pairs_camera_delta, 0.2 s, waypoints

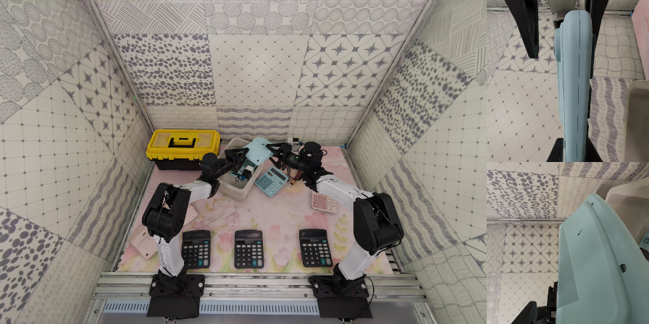R 111 -47 839, -81 -37 45, 12 64 76, 54. L 13 -45 863, 79 -53 32, 10 62 78, 17. Camera 883, 0 -64 -77

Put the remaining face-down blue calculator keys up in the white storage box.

R: position x=+21 y=+12 z=-7 rotation rx=-0.6 ry=+0.4 rz=-0.5 grip=+1 | L: position x=-1 y=-2 z=-3 rotation rx=+1.0 ry=+0.3 rz=-0.2 grip=-17
